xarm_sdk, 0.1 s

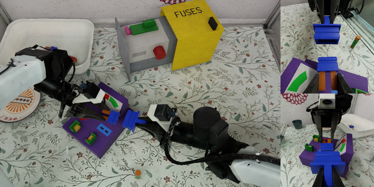R 233 -3 149, 33 92 -22, 94 -33 1, 12. L 271 110 134, -29 -80 -52, -94 34 0, 28. Camera 15 5 708, 49 -1 -87, -1 -100 0
right.set_servo_cartesian([233.2, -3.4, 149.4, 177.3, -77.3, 73.1])
right.set_gripper_position(107)
left.set_servo_cartesian([271.3, 110.0, 133.8, 179.6, -58.6, -109.2])
left.set_gripper_position(257)

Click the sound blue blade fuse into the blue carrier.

right.set_servo_cartesian([233.3, -3.4, 149.5, 177.3, -77.3, 73.0])
right.set_gripper_position(0)
left.set_servo_cartesian([270.3, 97.5, 148.3, 182.1, -63.1, -111.3])
left.set_gripper_position(0)
